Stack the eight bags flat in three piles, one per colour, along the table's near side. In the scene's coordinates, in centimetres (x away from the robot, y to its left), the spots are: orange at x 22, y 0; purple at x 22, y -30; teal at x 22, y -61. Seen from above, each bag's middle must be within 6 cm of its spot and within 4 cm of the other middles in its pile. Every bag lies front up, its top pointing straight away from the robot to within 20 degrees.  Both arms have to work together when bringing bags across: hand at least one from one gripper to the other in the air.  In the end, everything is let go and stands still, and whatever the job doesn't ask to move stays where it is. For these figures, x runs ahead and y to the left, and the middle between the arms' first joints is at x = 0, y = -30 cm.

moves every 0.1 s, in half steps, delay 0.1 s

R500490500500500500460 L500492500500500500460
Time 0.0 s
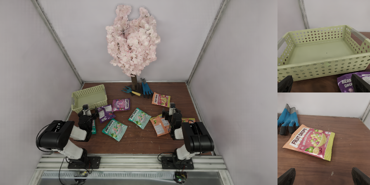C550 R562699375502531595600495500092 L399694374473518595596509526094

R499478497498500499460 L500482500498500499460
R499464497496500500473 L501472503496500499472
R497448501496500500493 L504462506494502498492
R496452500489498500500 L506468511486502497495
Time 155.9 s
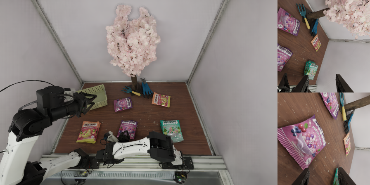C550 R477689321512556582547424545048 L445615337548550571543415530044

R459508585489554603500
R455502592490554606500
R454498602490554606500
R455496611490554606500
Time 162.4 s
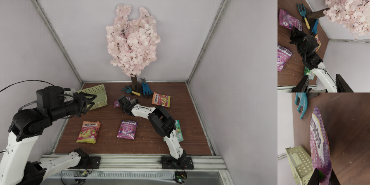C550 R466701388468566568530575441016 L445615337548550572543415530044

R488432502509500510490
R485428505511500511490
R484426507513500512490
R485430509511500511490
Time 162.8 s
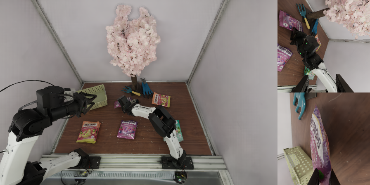C550 R466700388469567567531574440016 L445615337548550572543415530044

R488444508509500510490
R492470503506500507490
R498498499502500501486
R499514497499500497487
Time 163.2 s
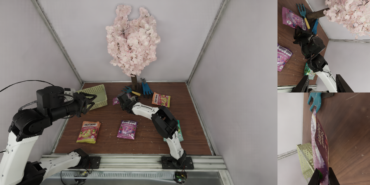C550 R465690389466562571526578444014 L445615337548550572543415530044

R501514498499500497487
R501514498
R501514498
R501514498
R501514498
R502512501
R502512501
R504512501
R502512501
R502512501
R502508501
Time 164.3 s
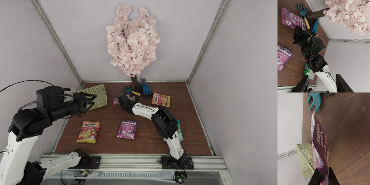C550 R464691389466562571527578444014 L445615337548550572543415530044

R502508501
R502508501
R500506500
R500504500
hold
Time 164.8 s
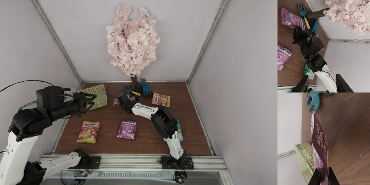C550 R465692389466562570527578444014 L445615337548550572543415530044

hold
hold
R513486490496494499490
R524472477493488495490
R549482442486470492490
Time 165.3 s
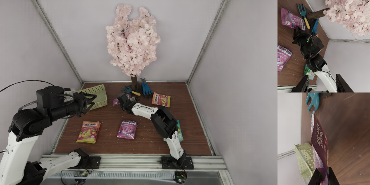C550 R465693388466563570529577444014 L445615337548550572543415530044

R566480410480452492490
R561462380482428501490
R537446366487410512490
R497426363497396523490
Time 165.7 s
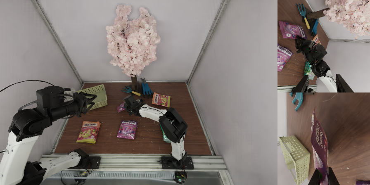C550 R476694376457572555545569444014 L445615337548550572543415530044

R469412369505388530490
R475424380510386534490
R497440384510386534490
R535478387508394533490
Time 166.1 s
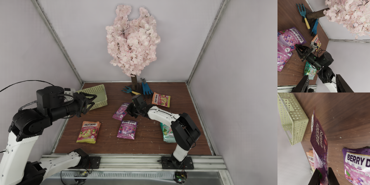C550 R475687360430566528559575470014 L445615337548550572543415530044

R559498386507400537490
R569516388504414543490
R567518393503426546490
R543514414504444545490
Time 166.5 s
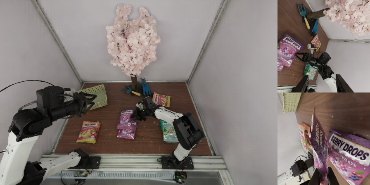C550 R486694349418558498558581495014 L445615337548550572543415530044

R523514432501458539490
R504500452500472532490
R498486467496480526490
R496474479496486520490
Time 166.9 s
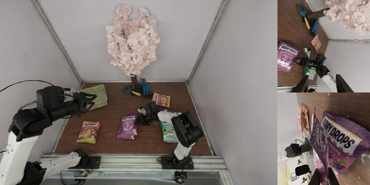C550 R491700341414549485549587506014 L445615337548550572543415530044

R497474481493490517490
R499476482491492516490
R499476482490492515490
R499478482490492513490
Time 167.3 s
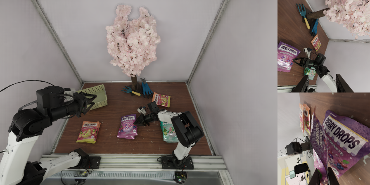C550 R491699341413547485546588509014 L445615337548550572543415530044

R499482482491494511490
R498486484491494507490
R500490489493496506490
R500494494
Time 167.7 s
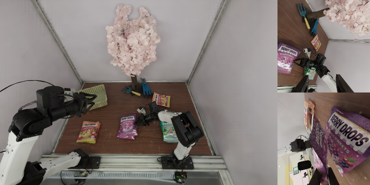C550 R491697339411542481541591508014 L445615337548550572543415530044

hold
hold
hold
hold
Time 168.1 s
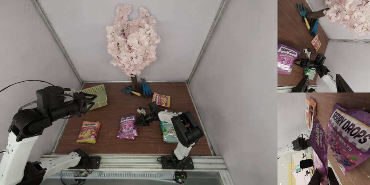C550 R491696338411541479540591506014 L445615337548550572543415530044

hold
R497506501501510498490
R496512500501520498490
R497520501501518498490
R494516509505514498490
R491516518511508500490
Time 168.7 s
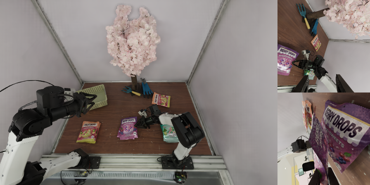C550 R492700337410541483541591500014 L445615337548550572543415530044

R492528514511506500490
R497540507505506498507
R498542506503504497500
R497530507504504495514
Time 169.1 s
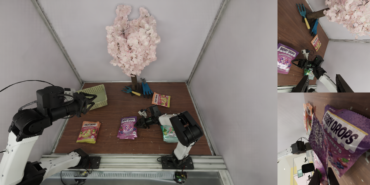C550 R491702338409538485538592503014 L445615337548550572543415530044

R498526506503506493500
R499524504502506490500
R497520503502506490495
R499520502502506490504
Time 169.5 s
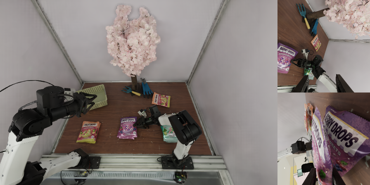C550 R491703338408537485537593504026 L445615337548550572543415530044

R501520503500506489506
R516520504499506491505
R529520507499506491500
R546520508501506492500
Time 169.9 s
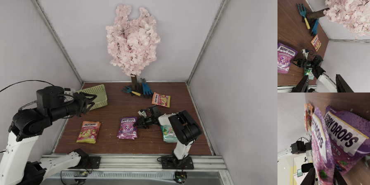C550 R491703338409538485538593504030 L445615337548550572543415530044

R560516507501504492500
R556504501500502494500
R548492498500498494500
R535458494502496494505
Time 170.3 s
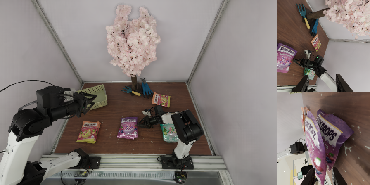C550 R499704341409539488539592501030 L445615337548550572543415530044

R526430495504496495505
R519416490502498494512
R516420487498498495509
R513446484492500493505
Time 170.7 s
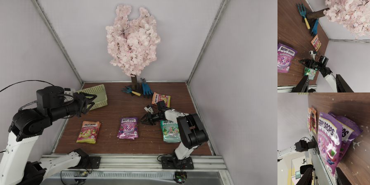C550 R503693343408539489538592506041 L445615337548550572543415530044

R511466483490500492500
R509488482490500492500
R507496488494500493500
R506500491498500495500
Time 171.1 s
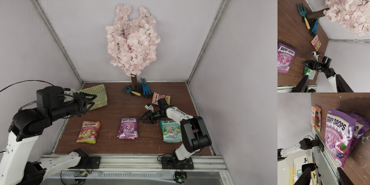C550 R504687341409539487539592504043 L445615337548550572543415530044

R504498495
R503498497
R504498500500502494500
hold
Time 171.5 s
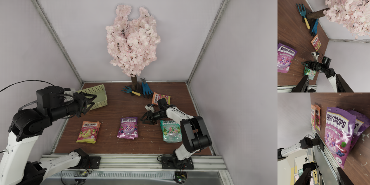C550 R504687340409539486539592503043 L445615337548550572543415530044

hold
R504506501
R502508501
R501506503
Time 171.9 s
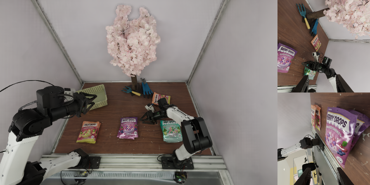C550 R504686340409540486540592503043 L445615337548550572543415530044

R502504501
hold
hold
hold
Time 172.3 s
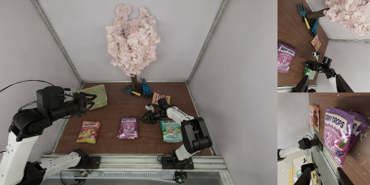C550 R504686341410541487541591503043 L445615337548550572543415530044

R500480500501500498500 L510490508498500499506
R502458501504502495500 L519478518496500499506
R514432493516504481500 L550492542494498498500
R524418484526508467500 L576522563490498498500
R545422469533512451500 L600562577486498498500
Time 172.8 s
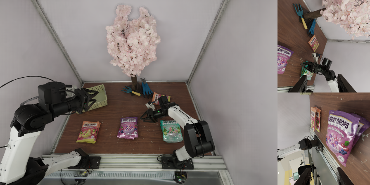C550 R505679341412546491545589509043 L450612341549551571543415531049

R561434460537518440500 L608576586488492497500
R576442451536524432500 L616584586493490497500
R587442449537526431500 L618578577498490495500
R596436450538528433500 L618572576503488493500
